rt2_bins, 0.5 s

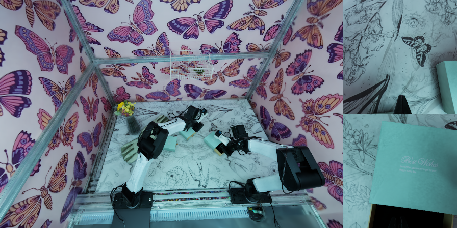R 270 -223 37, 35 34 -87, 69 -72 0, 8. L 427 -104 82, 40 -57 -72, -82 -57 0, 0. Camera -148 90 872, 65 0 -76, -3 -100 -2

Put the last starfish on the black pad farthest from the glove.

0 118 127 145 127 139 122 196 102 94 102 126 126 108 255
